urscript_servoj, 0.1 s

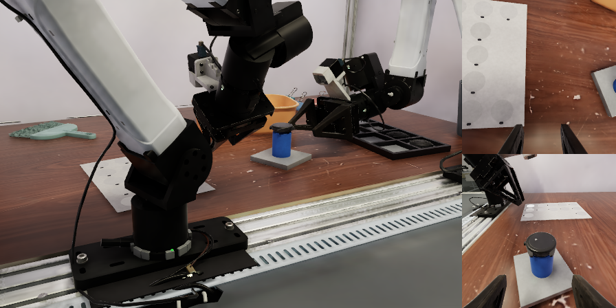R joints 21 111 24 60 -72 -24, 221 -49 58, -9 98 -17, 100 8 -4, 66. L joints -71 56 31 -47 -35 -74, 147 161 79, 61 -5 -79, 10 -98 15, 37. Camera -429 419 266, 86 -41 -32, -43 -90 0
servoj([0.3659, 1.9403, 0.4118, 1.0454, -1.2626, -0.4116]) # right
rq_move(75) # right
servoj([-1.2338, 0.9731, 0.5369, -0.8144, -0.6073, -1.2925]) # left
rq_move(153) # left

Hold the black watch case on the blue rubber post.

servoj([0.4507, 1.9985, 0.4304, 1.2138, -1.1795, -0.2958]) # right
servoj([-1.3395, 0.8780, 0.3709, -0.7936, -0.7787, -1.4381]) # left
rq_move(186) # left
